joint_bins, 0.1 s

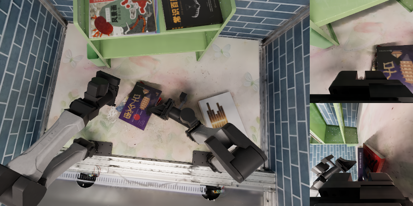R joints 42 107 20 72 -21 84, 210 26 59, 42 87 -25, -9 -23 -97, 10. L joints -19 72 39 -22 0 -1, 264 212 51, 54 -18 -82, -31 -95 1, 0. Camera 144 1 756, 15 1 -99, 9 -100 0

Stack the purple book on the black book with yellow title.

131 101 129 108 144 132 0 126 129 128 128 128 127 0
